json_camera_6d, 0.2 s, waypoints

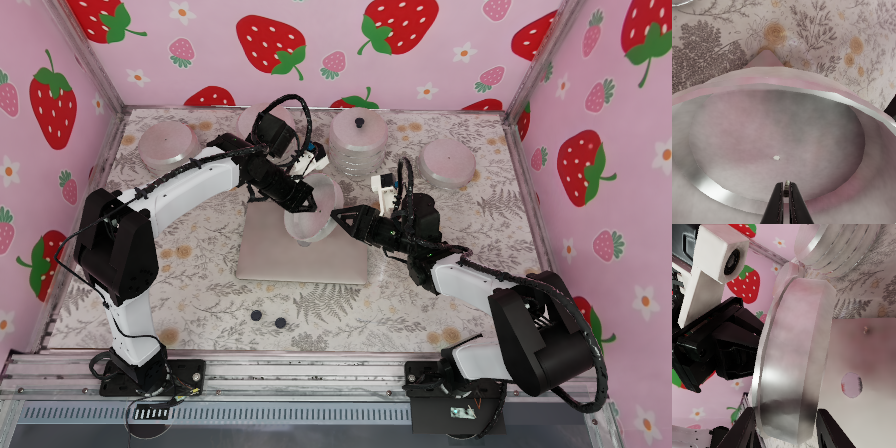R 10 -14 853, -85 -29 44, 38 22 90, 42. L -55 -38 887, 56 38 73, 61 41 -68, 6. Camera 891, 2 -50 -87
{"right": {"position": [0.010, -0.014, 0.853], "rotation": [0.353, -0.933, 0.075, 0.385, 0.218, 0.897], "gripper": 0.042}, "left": {"position": [-0.055, -0.038, 0.887], "rotation": [0.557, -0.831, 0.002, 0.611, 0.408, -0.679], "gripper": 0.006}}

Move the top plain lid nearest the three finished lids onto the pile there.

{"right": {"position": [0.009, -0.016, 0.849], "rotation": [0.348, -0.936, 0.060, 0.384, 0.201, 0.901], "gripper": 0.027}, "left": {"position": [-0.053, -0.042, 0.893], "rotation": [0.553, -0.833, -0.021, 0.621, 0.429, -0.656], "gripper": 0.004}}
